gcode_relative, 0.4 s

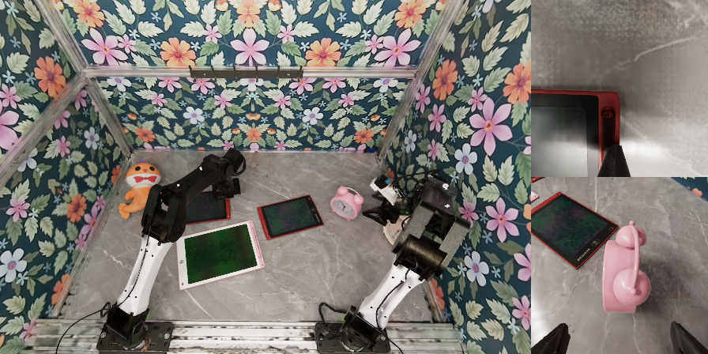R 375 -421 129, 45 62 -64, 81 -59 -1, 81. L 485 90 19, 20 3 -98, 18 -98 1, 0. Camera -131 -67 898, 63 1 -78, 1 -100 0

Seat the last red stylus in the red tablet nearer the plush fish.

T1 G91 G1 X0.0 Y0.0 Z0.0 A0.0 B0.0 C0.0 S81.4
T2 G91 G1 X-0.6 Y-0.1 Z0.1 A0.0 B0.1 C0.0 S0.0
